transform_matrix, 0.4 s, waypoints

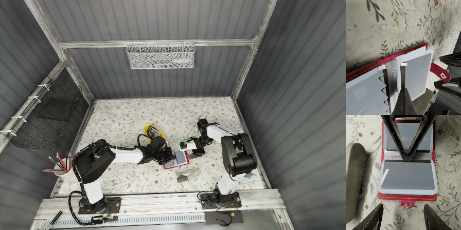R 247 -170 43, -14 53 -84, 98 22 -2, 54. L 232 -79 23, 13 -71 -69, 15 -68 72, 0. Camera -137 -67 886, 63 -1 -78, -4 -100 -1
right matrix: -0.172 0.976 -0.135 0.247 0.819 0.218 0.530 -0.170 0.547 -0.020 -0.837 0.043; gripper: 0.054
left matrix: 0.980 0.146 0.132 0.232 0.196 -0.675 -0.711 -0.079 -0.015 0.723 -0.691 0.023; gripper: 0.000

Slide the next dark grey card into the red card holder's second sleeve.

right matrix: -0.156 0.981 -0.113 0.249 0.818 0.192 0.543 -0.166 0.554 -0.007 -0.832 0.055; gripper: 0.055
left matrix: 0.980 0.143 0.136 0.234 0.197 -0.668 -0.717 -0.081 -0.012 0.730 -0.683 0.026
